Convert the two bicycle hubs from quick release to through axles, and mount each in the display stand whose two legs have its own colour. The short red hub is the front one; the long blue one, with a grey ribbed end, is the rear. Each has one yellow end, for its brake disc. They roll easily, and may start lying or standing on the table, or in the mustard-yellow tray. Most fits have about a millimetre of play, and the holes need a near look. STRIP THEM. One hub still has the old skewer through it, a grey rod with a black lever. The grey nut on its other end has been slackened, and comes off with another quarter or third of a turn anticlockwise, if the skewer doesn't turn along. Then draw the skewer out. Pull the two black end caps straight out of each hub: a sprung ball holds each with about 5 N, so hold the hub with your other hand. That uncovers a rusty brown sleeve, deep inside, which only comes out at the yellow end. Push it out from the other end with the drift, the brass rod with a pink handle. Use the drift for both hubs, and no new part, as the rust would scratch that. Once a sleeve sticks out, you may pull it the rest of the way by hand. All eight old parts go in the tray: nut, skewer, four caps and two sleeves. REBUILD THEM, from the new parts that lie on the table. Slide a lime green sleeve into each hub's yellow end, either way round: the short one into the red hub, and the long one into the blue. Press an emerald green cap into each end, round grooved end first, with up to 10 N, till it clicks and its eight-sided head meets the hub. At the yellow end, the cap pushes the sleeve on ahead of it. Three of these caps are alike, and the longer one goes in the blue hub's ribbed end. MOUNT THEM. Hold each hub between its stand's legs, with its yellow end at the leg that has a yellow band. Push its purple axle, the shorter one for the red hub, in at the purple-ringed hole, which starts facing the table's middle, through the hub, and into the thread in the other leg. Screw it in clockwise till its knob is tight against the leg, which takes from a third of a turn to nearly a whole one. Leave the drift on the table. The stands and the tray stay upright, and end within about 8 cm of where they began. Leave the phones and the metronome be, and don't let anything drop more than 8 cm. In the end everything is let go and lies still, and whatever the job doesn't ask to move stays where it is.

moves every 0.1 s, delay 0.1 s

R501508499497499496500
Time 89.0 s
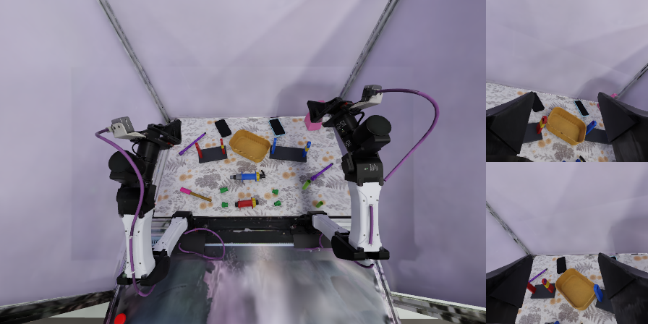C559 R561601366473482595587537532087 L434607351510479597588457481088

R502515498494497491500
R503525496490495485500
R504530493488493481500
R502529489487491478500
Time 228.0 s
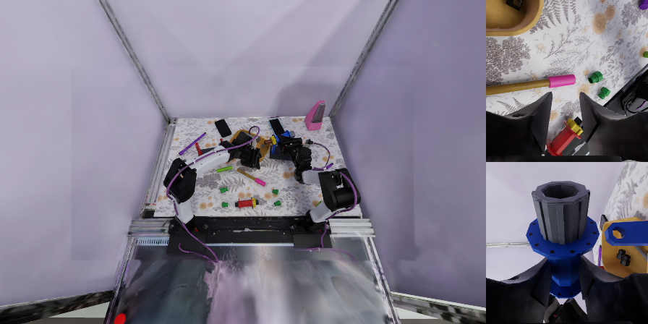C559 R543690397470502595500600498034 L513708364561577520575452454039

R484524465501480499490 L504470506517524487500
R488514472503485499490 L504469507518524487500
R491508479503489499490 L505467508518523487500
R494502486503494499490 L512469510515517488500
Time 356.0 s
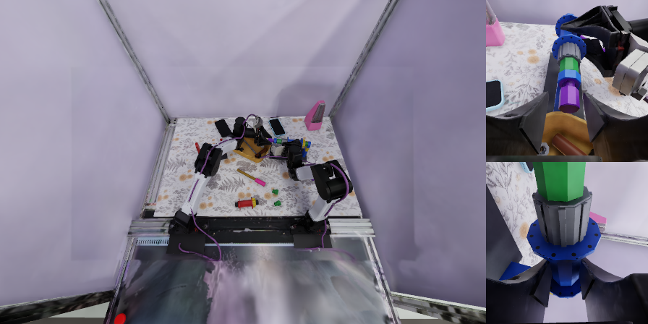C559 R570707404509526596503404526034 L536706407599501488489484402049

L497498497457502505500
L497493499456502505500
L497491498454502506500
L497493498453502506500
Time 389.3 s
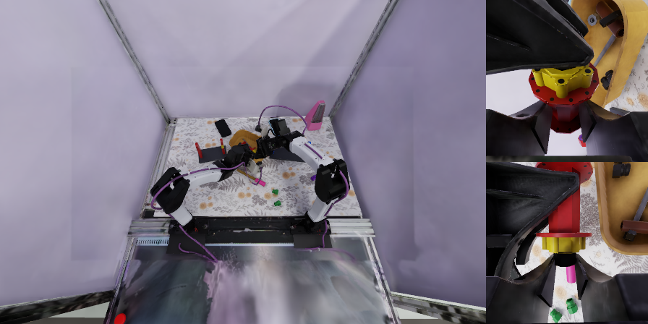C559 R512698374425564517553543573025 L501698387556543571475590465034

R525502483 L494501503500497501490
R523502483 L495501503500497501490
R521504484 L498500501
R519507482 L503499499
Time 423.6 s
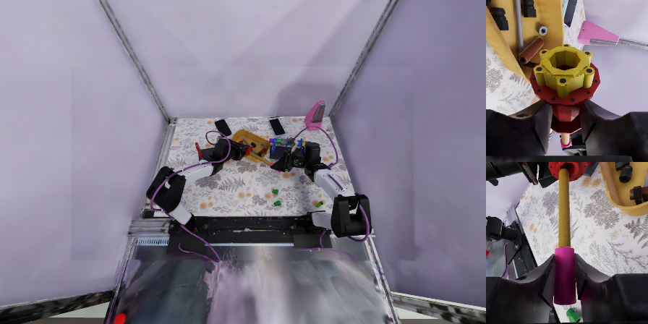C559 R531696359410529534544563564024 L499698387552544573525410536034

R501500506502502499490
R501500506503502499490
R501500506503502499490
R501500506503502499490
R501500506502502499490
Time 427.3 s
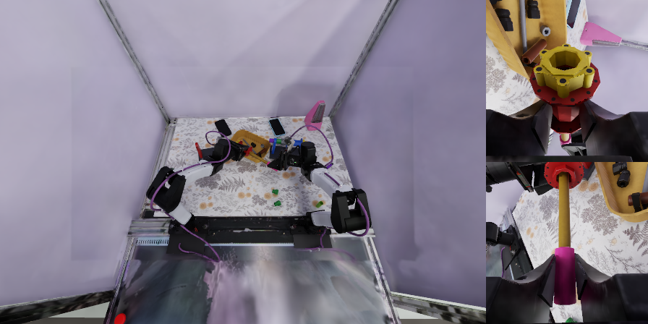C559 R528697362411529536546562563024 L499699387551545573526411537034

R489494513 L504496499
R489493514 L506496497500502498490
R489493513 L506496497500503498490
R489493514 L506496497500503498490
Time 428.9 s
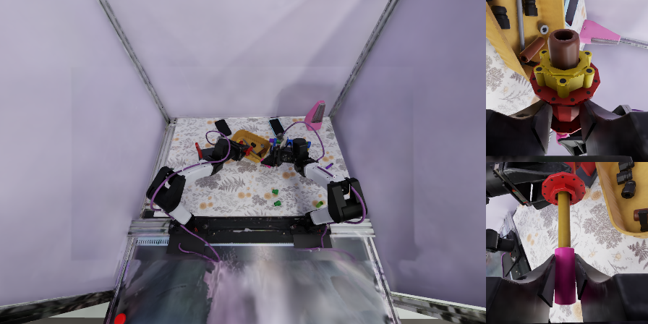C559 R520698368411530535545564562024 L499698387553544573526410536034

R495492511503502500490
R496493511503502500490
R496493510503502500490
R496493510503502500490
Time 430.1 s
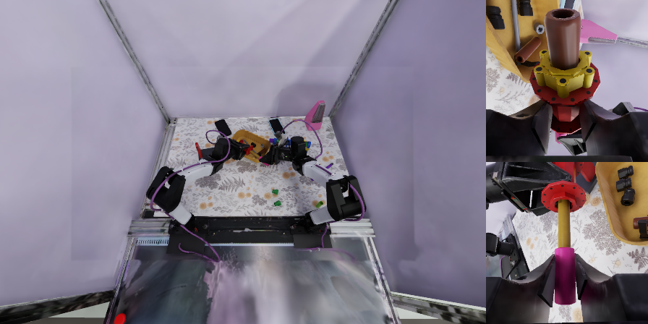C559 R518696370411529536546563563024 L500696387553543573525410535034

R501498502 L498505499
R501498502 L498505499
R501498502 L498505499
R501498501 L498505499
R500498501 L498505499
R500498501 L498505499
R500498501 L498505499
R500498501 L499505499
L499505499
L499505499
L499505498
R506499497 L499504498
R511499493 L499504498
R518499488 L499504498
R524500483 L499504498
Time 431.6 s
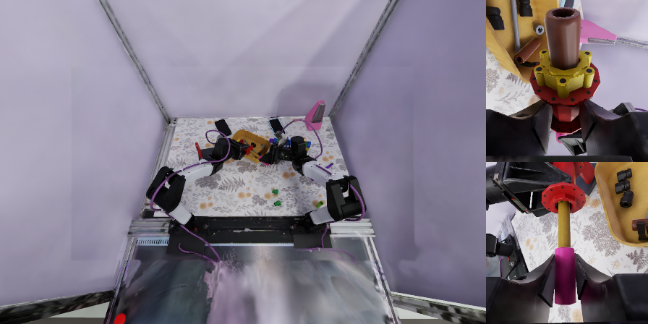C559 R518695370412529537546562564024 L500696387553543573525410535034

R528505476 L499504499
R528511471496498499490 L498504500
R527514469494497499490 L497503501
R525517468493496499490 L498503501
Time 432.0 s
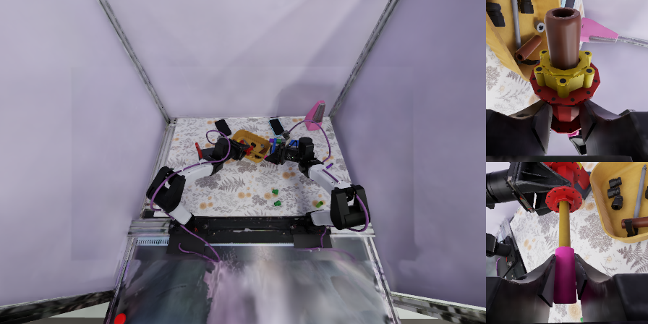C559 R525691368413526541548558566024 L500697386554544572525410536034

R523518468492496499490 L498502501
R520520468491496499490
R521521466490496499490
R523522463490495500490
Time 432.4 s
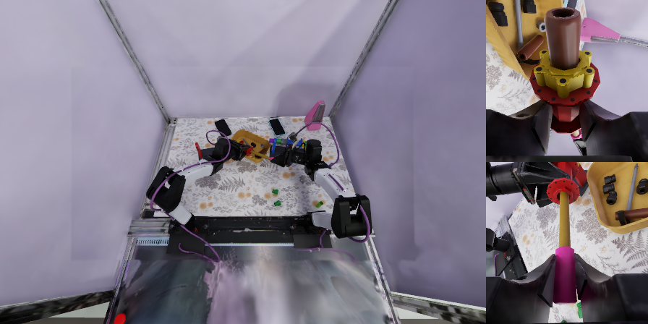C559 R532690365413525543549556567024 L500697386554545572525410537034

R524528460491494498490
R524533459493493497490
R509543460498488495490
R496550465502485493490 L500498501
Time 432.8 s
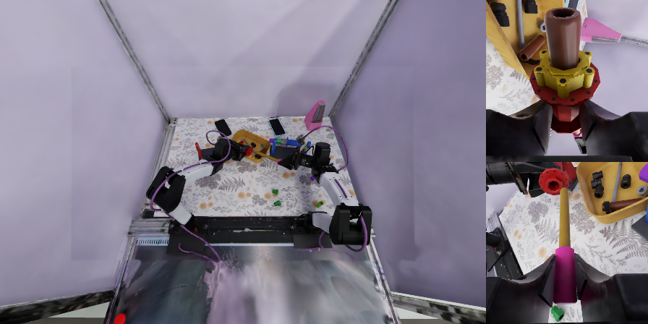C559 R542692362416528546554549568024 L500698386553545572526411537034

R484554472505483492490 L500498501513508515490
R479552481509483490490 L501497501525518531490
R476552490512485489490 L501497502535526544490
R477553496514487488490 L502493503540530551490
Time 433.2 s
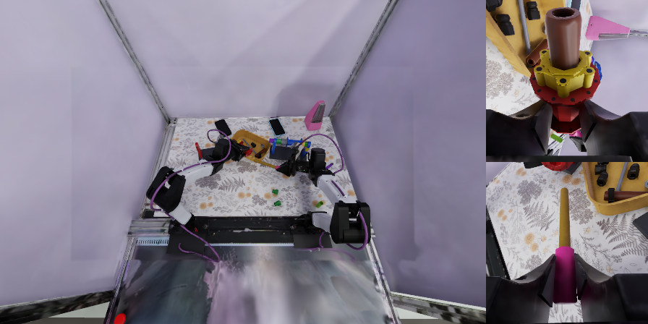C559 R539702359414531540550535580024 L499700386552546572542413525034

R478554499515488488490 L505486505544533553490
R478554502515489487490 L505484506545534555490
R486542498510491491490 L503486506534525541490
R488540496509492492490 L502487506532523539490
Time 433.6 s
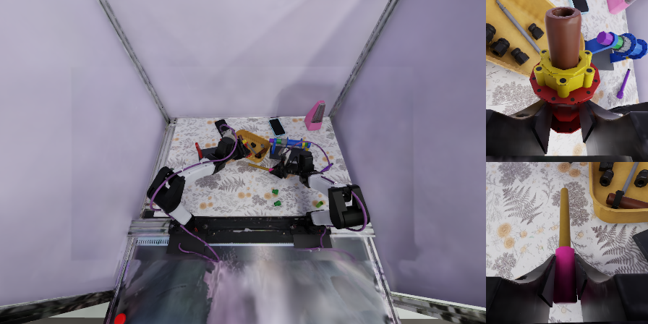C559 R531715362414535537544514589024 L500701385553545572579443478034

R491537493507493493490 L500488507529521536490
R491541491505493493490 L502486508529521535490
R493537485500494495490 L504483508523516524490
R497533483498495496490 L505482509525517527490
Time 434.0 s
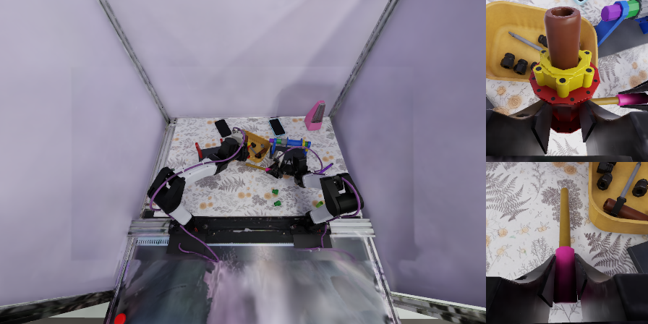C559 R528721366415536539541499591024 L499702384552547571585482450034

R500530482496496498490 L504483509526518529490
R500532480494496498490 L505483508528519531490
R500531477492495498490 L506483507521515522490
R500529475492495499490 L506483508522515523490
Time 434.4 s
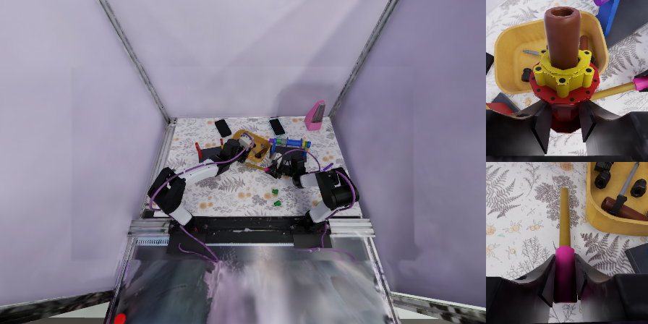C559 R527725368416535541541494591024 L498702384552547571574516435034

R500527475492495499490 L505483509524516526490
R500529475491495499490 L505484508527519530490
R500529474490495499490 L506485507522516524490
R500526473490495499490 L506487507527519531490
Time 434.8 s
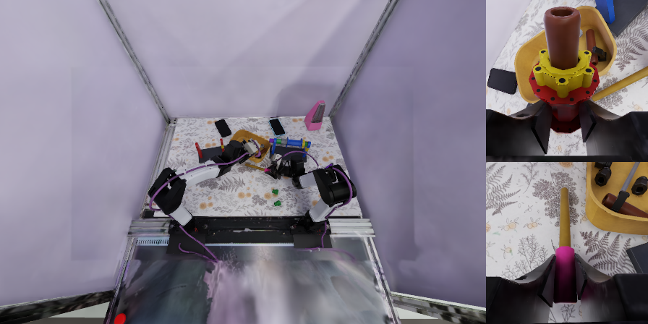C559 R527727369416535541541493591024 L498701385552546571555546430034

R500525472489495498490 L505488507533523538490
R501525471489495498490 L505490506540529547490
R501525471488495498490 L505493505542532552490
R501525471488495498490 L502497503537525542490
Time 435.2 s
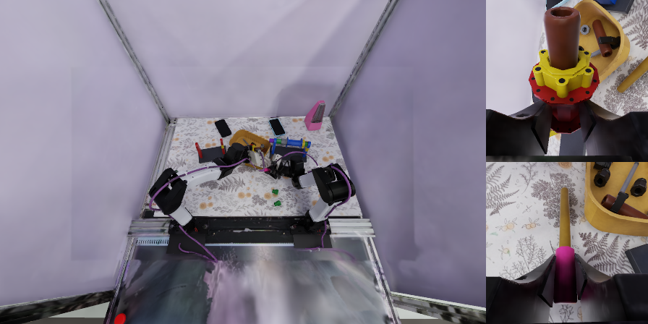C559 R527727369416534541541491591024 L499699385553546572516578439034

R501524472488496498490 L502496502531517530490
R500522475488496499490 L504493502521510516490
R500518480490497499490 L506490504514505507490
R500512487492498499490 L507486506509502501490
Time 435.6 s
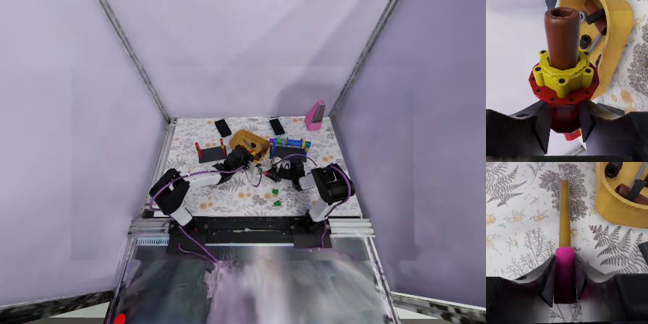C559 R527731365415536538539495592024 L498701384552545573478589460034

R500507492495499499490 L506489505506501498490
R500503496497499500490 L505493503504500498490
L505495503503500498490
L504496502
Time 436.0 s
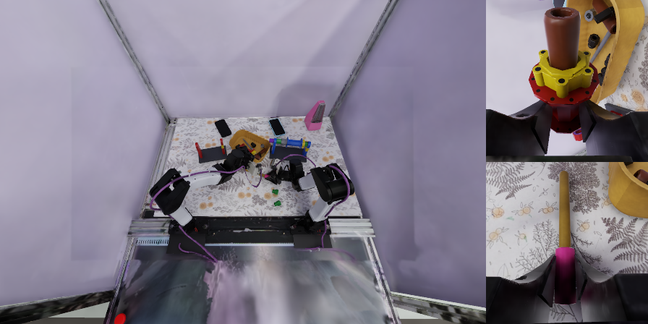C559 R527733362414539534537500593024 L499699385552542574477591465034

L503498501
L502497501
L501497500
R501499502
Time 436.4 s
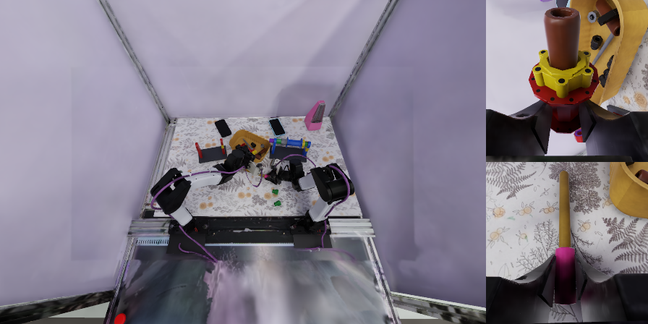C559 R527733362414539534537500593024 L499699386553540575477592467034

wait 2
R500500501500501500516
R500499501500500500516
R500500501500500500515
R500498503
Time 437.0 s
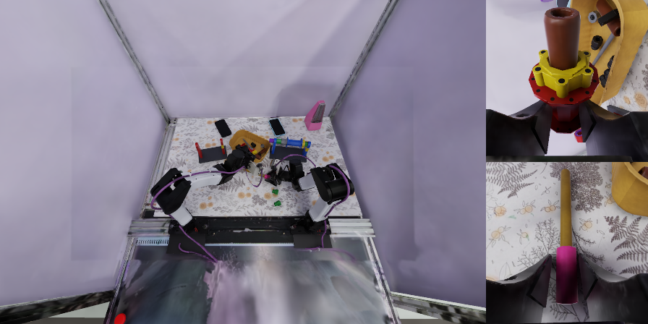C559 R527734361414539533536501593038 L499699385553540575477592467034

R500498503
R500498503
R500498503
R500498503
R500498503
R500498503
R500498503
R500498503
R500498503
R500498503
R500498503
R500498503
R500498503
R500498503
R500498503
R500498503
R499498502
R499498502
R499498502
R499499501
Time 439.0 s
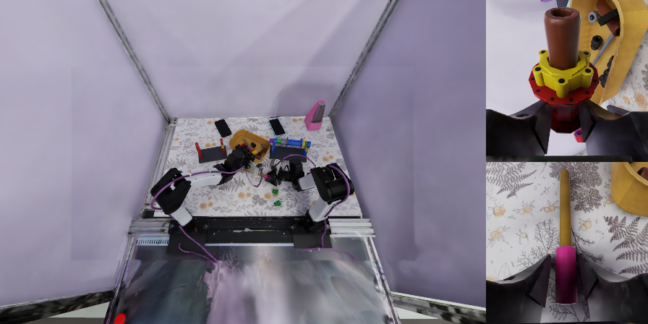C559 R527733361414539534537501593039 L499699385553540575477592467034

R499499501
hold
hold
hold
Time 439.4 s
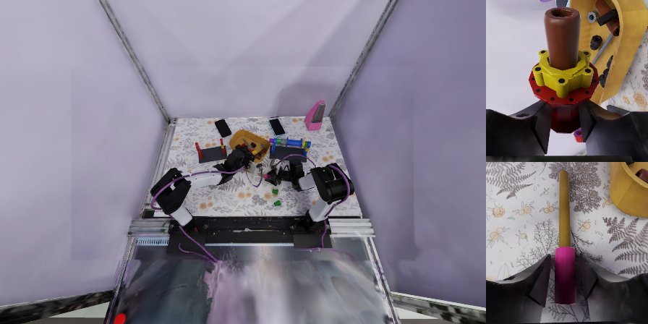C559 R527733362414539534537500593039 L499699385553540575477591467034

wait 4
R500491500
R500481500
R499471503496501499500
R498463506493502499500
R496462509485504498500
R496467506476506497500
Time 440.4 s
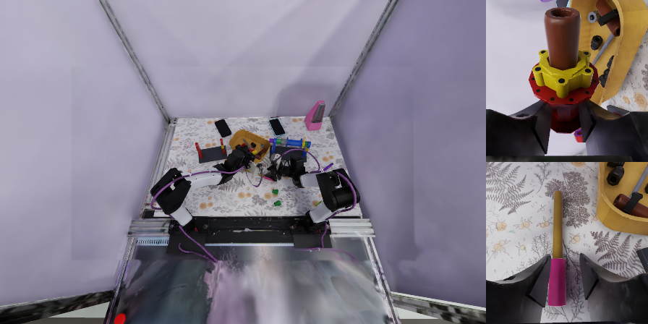C559 R526723366414538535537498593039 L499699385553540575477592467034

R496470498469508495500
R497470490466509494500
R497467480465509493500
R498463475465510493500
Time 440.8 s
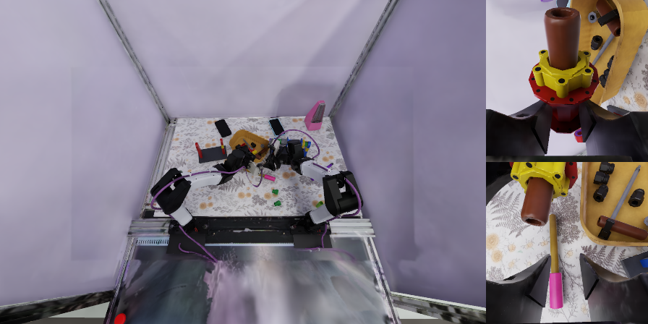C559 R523709372417546533543514589039 L499699385553540575477592467034

R496472475470508493500
R494482478476507494500
R493496483482505495500
R493504489486504496500
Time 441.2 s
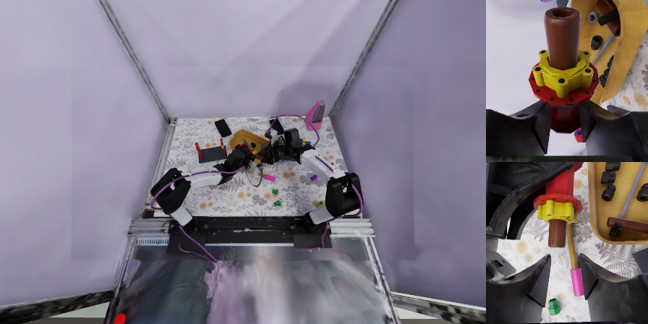C559 R520698371421555527549530582039 L499699385553540575477592467034

R493507495490503497500
R493507498493502498500
R493504499495501499500
R493501500497501499500
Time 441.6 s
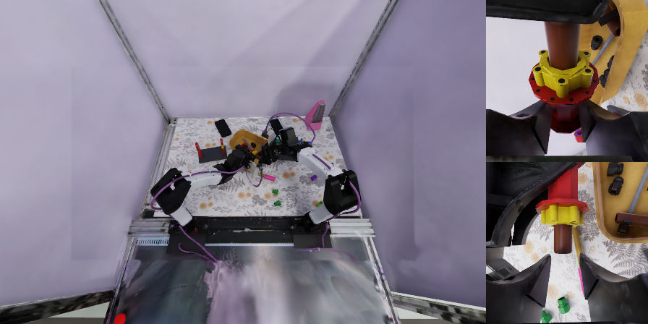C559 R517699370423559525552534578039 L499699385553540575477592467034

R493500502
R492500502
R494500501
R497500500
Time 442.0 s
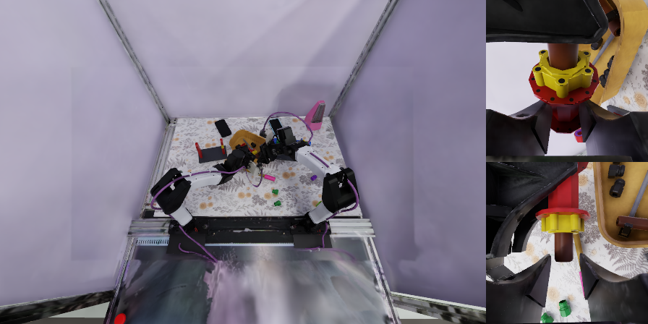C559 R515699371424560524552535578039 L499699385553540575477592467034

R499499499
R499499499
R499498499
R499498499
R499499499
R499500498
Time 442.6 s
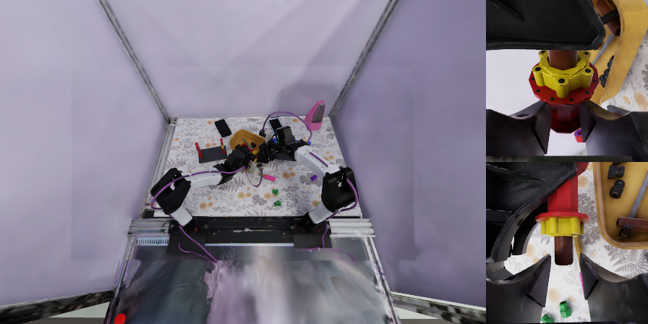C559 R515699372424560525552535578039 L499699385553540575477592467034

R500501497
R500501498
R501501498
hold
hold
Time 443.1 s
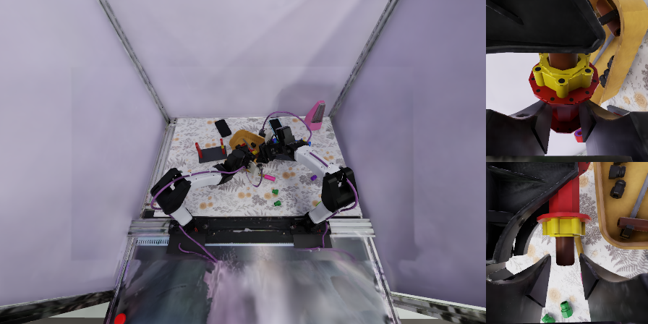C559 R514699371424560524552536577039 L499699385553540575477592467034

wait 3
R498500502
R495499504
R494499505
R494499504
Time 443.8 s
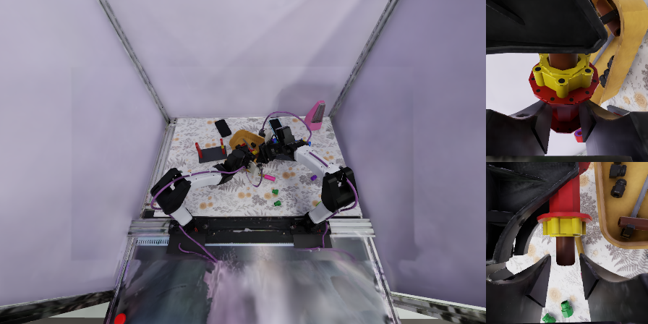C559 R514699371424560524552536577039 L499699386553540575477592467034

R497500503
R499500502
R499500502
R499500502
R499500502
R499500502
hold
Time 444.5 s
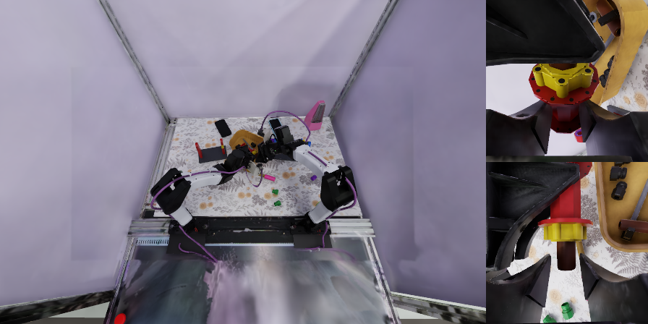C559 R513699372424560524553536577039 L499699385553540575478592467034

hold
R500499501500500500461
R500499501500500500461
R500499501500500500475
